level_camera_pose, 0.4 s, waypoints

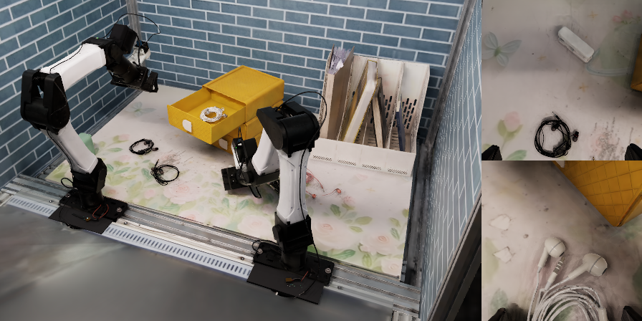R -8 906 1126, -24 63 73, 95 0 31, 81. L -315 682 1306, 23 77 59, 93 1 -37, 89. Camera 919, 0 60 80, 100 0 0
R498726532476563573595500531081 L421671577523577559593501463089

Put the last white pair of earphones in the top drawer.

R498728531476565572595500531021 L421670577523577559593501463090
